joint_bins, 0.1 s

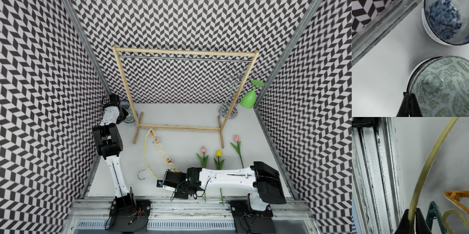R joints 80 101 72 -45 5 -8, 80 68 89, 12 23 -96, 99 -6 11, 8. L joints 15 131 112 -46 -2 -32, 528 452 83, 39 16 -91, 70 -69 18, 5. Camera -108 72 902, 62 0 -78, 0 -100 0

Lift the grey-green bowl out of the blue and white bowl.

128 128 126 131 128 128 0 128 128 128 128 128 128 0
